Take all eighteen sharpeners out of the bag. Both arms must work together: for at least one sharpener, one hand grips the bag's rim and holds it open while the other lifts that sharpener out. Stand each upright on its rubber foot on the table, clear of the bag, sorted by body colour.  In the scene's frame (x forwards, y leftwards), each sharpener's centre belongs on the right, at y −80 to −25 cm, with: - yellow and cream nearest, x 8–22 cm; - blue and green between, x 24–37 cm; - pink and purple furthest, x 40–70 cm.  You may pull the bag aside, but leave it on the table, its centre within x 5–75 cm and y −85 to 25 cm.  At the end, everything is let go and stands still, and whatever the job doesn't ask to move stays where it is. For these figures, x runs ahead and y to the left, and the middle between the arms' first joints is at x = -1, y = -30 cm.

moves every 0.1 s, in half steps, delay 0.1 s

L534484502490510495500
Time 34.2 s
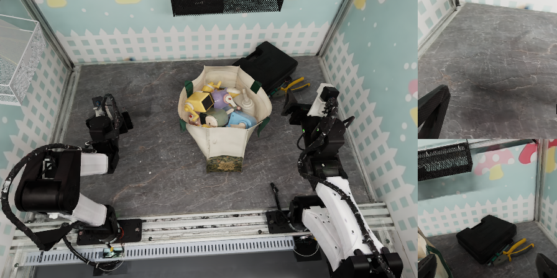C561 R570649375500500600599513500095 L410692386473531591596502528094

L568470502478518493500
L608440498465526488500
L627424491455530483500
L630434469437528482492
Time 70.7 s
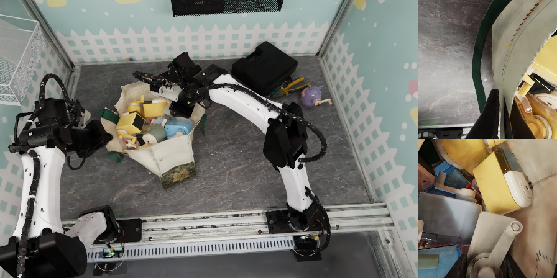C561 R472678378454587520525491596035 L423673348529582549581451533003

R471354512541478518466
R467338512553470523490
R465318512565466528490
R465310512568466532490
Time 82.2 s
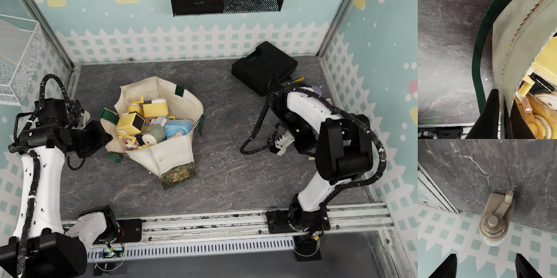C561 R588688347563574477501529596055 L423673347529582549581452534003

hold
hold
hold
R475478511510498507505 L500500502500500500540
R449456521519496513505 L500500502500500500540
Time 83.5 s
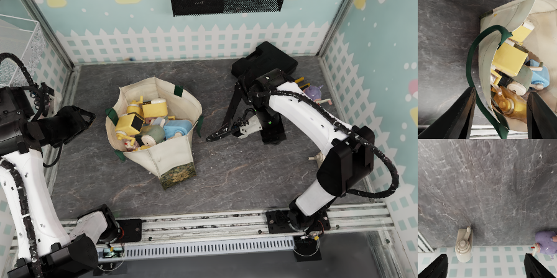C561 R550676355531594511486493599074 L418647346524571566583449524046

R329428510526504580507 L561534441510548505522
R329418512521506581505 L561538451516554507518
R329410516517508585500 L551536477516556507526
R327408520513508587500 L544526496518556507517
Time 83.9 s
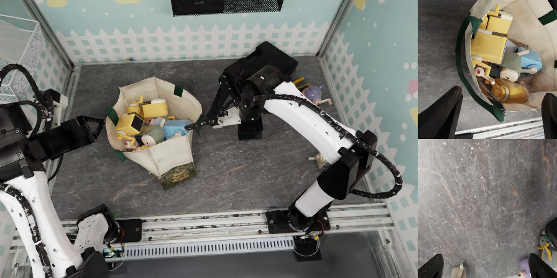C561 R527667355498598522490478597081 L425642339533560573589455497073

R320418528505508584500 L538526502514552505517
R312428536497508584500 L534530498512544503509
R302450539489508582500 L526540493500532498505
R300462537483508581500 L521548491490522493500
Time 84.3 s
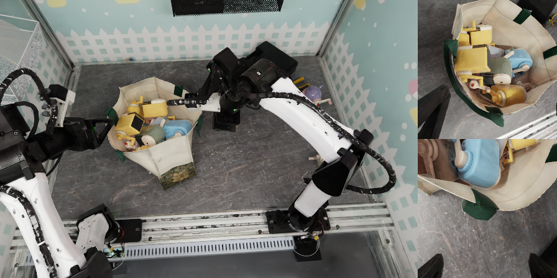C561 R503657358466591524503475597082 L429637341544549575589465470094

R298478531480506577500 L515552491482514491500
R294484529476504577500 L511556491478508491500
R299502521474502569500 L508560492474506491500
R305522513472500563500 L506560492475504489500
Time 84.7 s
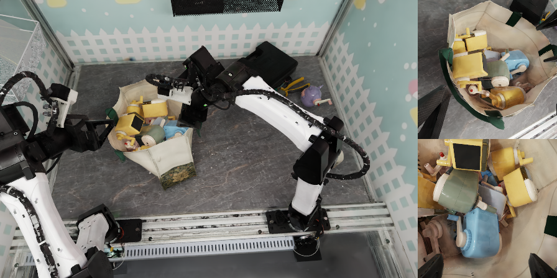C561 R477660362442580515512490599082 L430636341548546575588469463094

R341512511481500551500 L506554492474504491500
R373494509490500543500 L507538490480502491500
R415468511498500536500 L507522490486502495500
R443452513504500532500 L505512490492500498500
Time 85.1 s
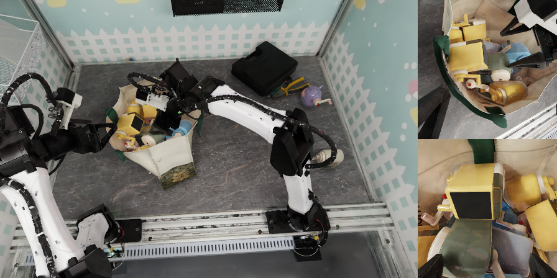C561 R457671361432573505514506599082 L430642341550550570586463465094

R459452512507498526500 L502506494
R467458510507498522500 L500504498
R471462508507498520500
R471464508507498518500
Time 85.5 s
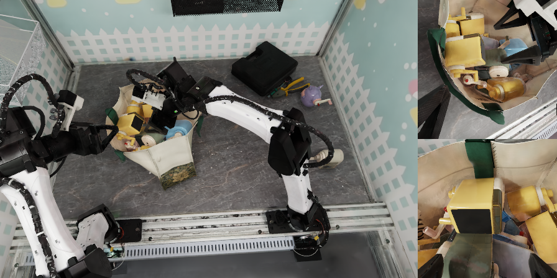C561 R454670362429570505514507599082 L431643340551551569585461466094

R476468507507498516500
R482474505505498512500
R488484503504500508500
R492490502
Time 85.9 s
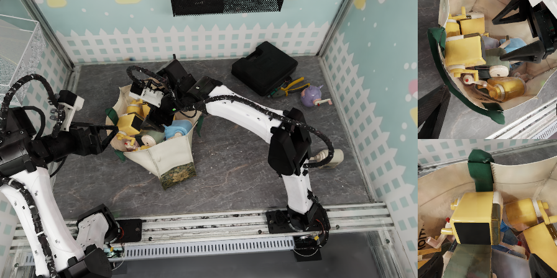C561 R452666363424565506513506599082 L431643340551552569585461466094

R496496500
hold
hold
R502502502
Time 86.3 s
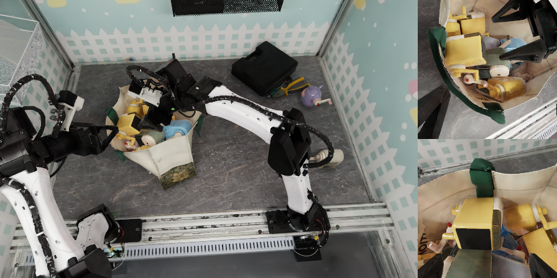C561 R450665363423564507513505599082 L431643340551552569586461466094

hold
R502502502
R504504502
R504506500
R504506500
R504506500
R499502490507504486500
R493498478515506475500
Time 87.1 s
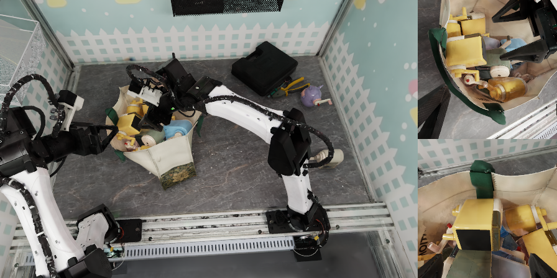C561 R450665363423564507513505599082 L430643340551552569586461466094

R471514478518506473500
R459542486515506475500
R462574504509508478500
R467586518505508480500
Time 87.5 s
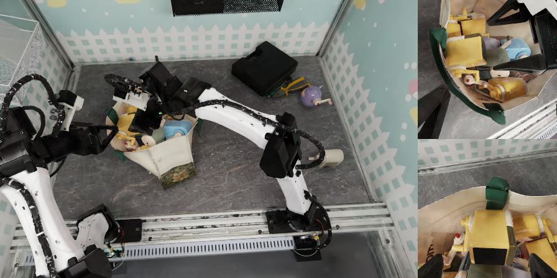C561 R443664358428568512514496599082 L430643340551552569586461466094

R475568523503506488500
R475538521504504494500
R485512515
R491500512506504502500
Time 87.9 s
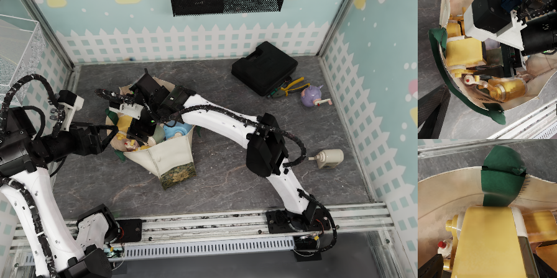C561 R439675360434574514515495599082 L430643340551552569586461466094

R498500508504502500460
R500502506502502500460
R500502504502502500460
R498502500502500500460
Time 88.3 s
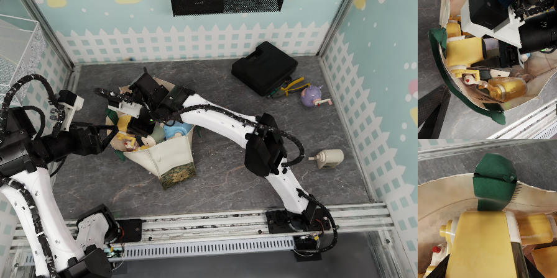C561 R439675361433573515516494598059 L430643340551552569586461466094

R498502500502500500460
R498502500500500500460
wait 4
R504482498 L504492502510508507500
R508464494 L508486504517514513500
R530440504494504500490 L514476507531524524500
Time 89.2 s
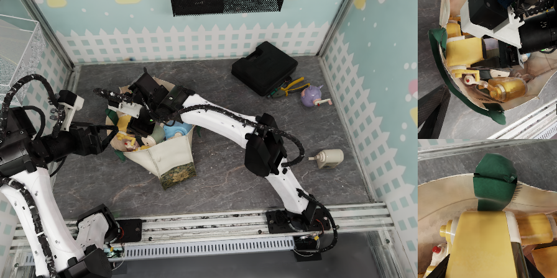C561 R439675361434573515516494598059 L431643340551552569586462465094

R551420513488506501490 L518468509542532530500
R586422537474510507490 L521460511552538535500
R617434559459514510490 L523456513558544539500
R635416556451512525490 L527452512562546542496
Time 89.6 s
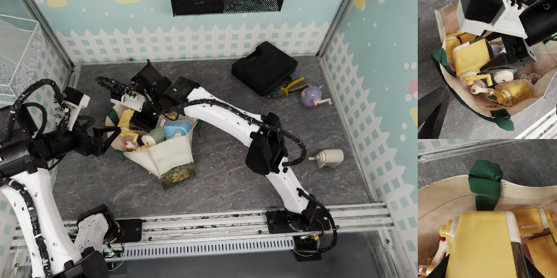C561 R444670364435575512519501598059 L433640342554548570584481449094

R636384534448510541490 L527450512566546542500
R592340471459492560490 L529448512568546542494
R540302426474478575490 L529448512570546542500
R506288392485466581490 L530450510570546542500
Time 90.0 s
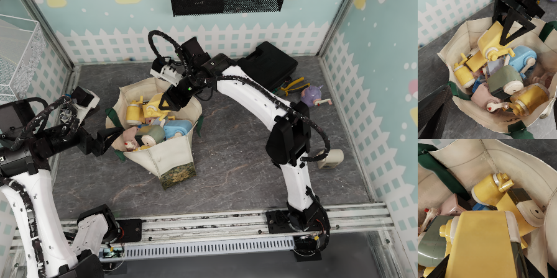C561 R466662375427569503529527592059 L437635344560540569571513431089

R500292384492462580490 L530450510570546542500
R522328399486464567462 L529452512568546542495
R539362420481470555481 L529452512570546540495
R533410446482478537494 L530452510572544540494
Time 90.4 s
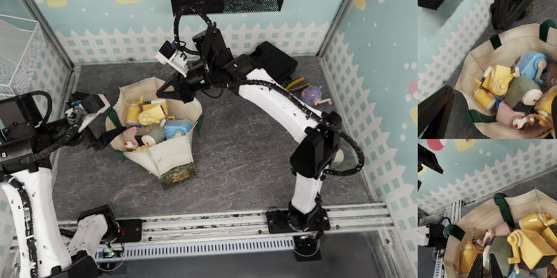C561 R466636361409539488505539592003 L441630345568533566549546426085

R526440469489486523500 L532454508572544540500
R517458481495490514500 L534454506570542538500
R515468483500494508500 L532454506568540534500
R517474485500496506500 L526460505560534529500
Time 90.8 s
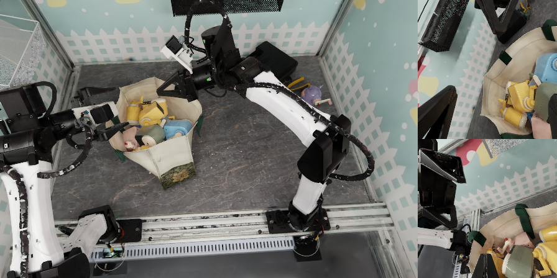C561 R468630357406528481495544589000 L447625347576527559523574437080

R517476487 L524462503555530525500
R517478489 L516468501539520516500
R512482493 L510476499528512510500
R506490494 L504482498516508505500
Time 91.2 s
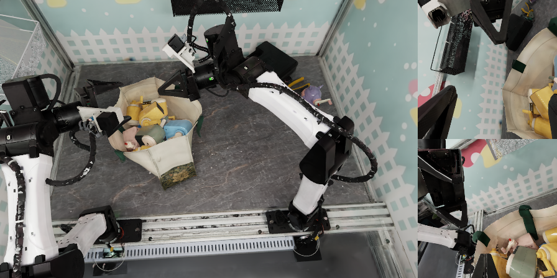C561 R470627356406526479493545589000 L450623348580524555506588452080

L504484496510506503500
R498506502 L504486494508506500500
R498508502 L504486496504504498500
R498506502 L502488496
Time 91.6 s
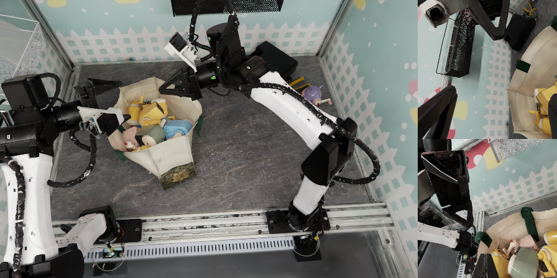C561 R470626355405525479492544589000 L450622348580523555504590456080

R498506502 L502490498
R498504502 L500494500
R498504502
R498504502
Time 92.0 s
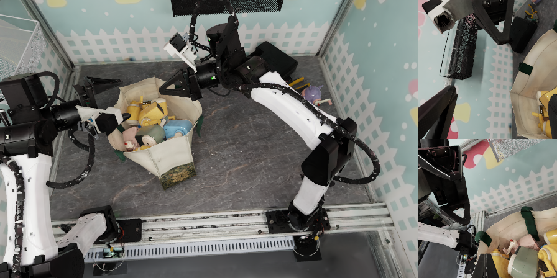C561 R470626355405525479492544589000 L450620348581522554504590457080

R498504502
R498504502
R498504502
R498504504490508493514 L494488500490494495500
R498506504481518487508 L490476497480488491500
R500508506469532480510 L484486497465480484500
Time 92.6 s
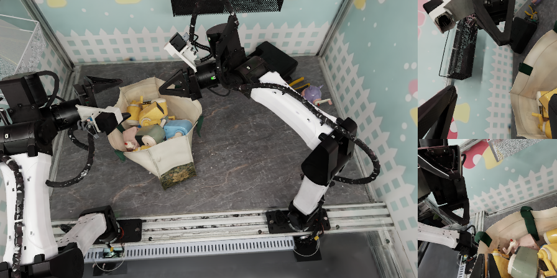C561 R470627356405526480494546589006 L450619348581522554505590456080

R502508506461540478500 L476510497453474477500
R504504504455550475510 L468538498439466473500
R508504504451556475507 L466548496432460468500
R509512511447562475510 L466556492430458464500
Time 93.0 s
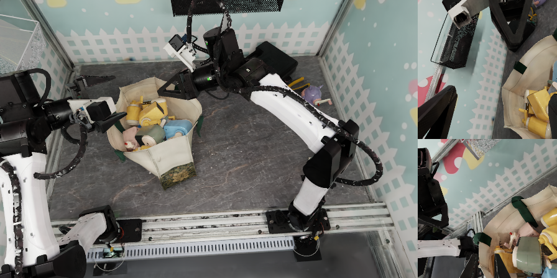C561 R469629357406534492515561578017 L447617347578524558519580442080

R509518515447566475507 L466560492428456462500
R509530521447568477510 L464562492428454460504
R507536520449570477507 L464562494428454460500
R511540521449570477500 L464562492430454458505
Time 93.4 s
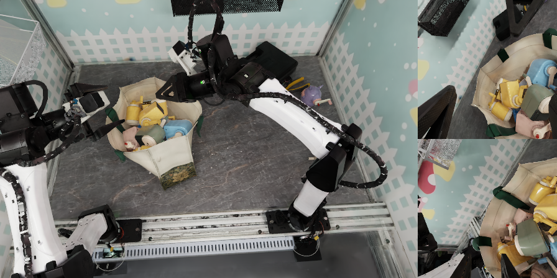C561 R468633358412546508543574551029 L442624346571529564544553428082

R513546519449570477500 L466562490430452456500
R519552519449570477500 L469558488432452456500
R519560521447570477500 L469552488432454456500
R523574521447570477500 L468552490432454456505
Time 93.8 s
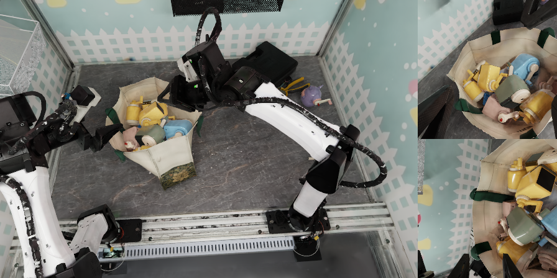C561 R469639358422559520562577516031 L438630344563535569567520429086

R525580519447570475500 L471554488432454456505
R525578515453564477500 L473556488436454458505
R521572513461560480500 L473558488438456460500
R511566515471548482500 L477556487444460465500
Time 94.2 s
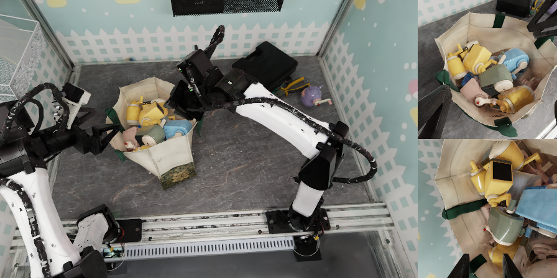C561 R471650361436573525569569476031 L434636342557543570581486443091

R501562518481540487500 L479550487450464469500
R497544516489526489500 L485540489463474480500
R499526512496516494500 L488532493477482489500
R500514508500510494500 L492526496484490495500
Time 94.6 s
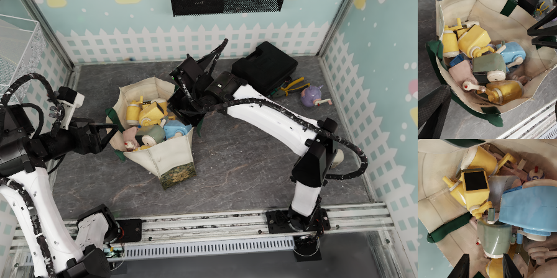C561 R472658362445579527567561458031 L432640340553549569584464460092

R500510508500506494500 L492524498488492499500
R500510506500504494500 L492520498492494502500
R500510506 L494518498494496502500
R500506504 L496516498494498502500
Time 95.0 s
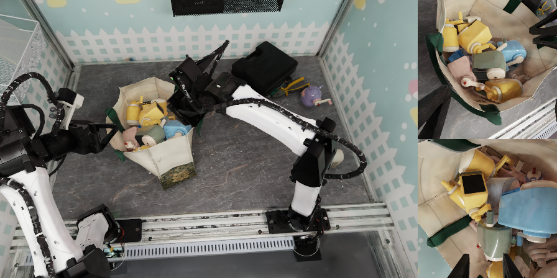C561 R472659363446579528566561455031 L431642340552550569585461464092

L496510498
L498504500
hold
hold
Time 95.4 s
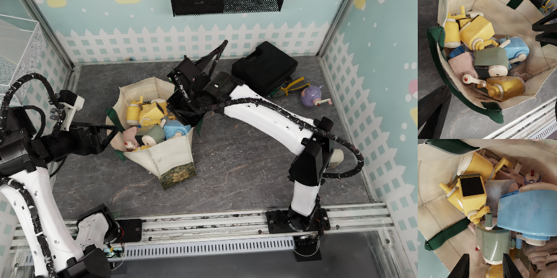C561 R472659363448580529567560455031 L431643340551552568585460466092

hold
hold
hold
R492504502505500488500
R486506503508500472500
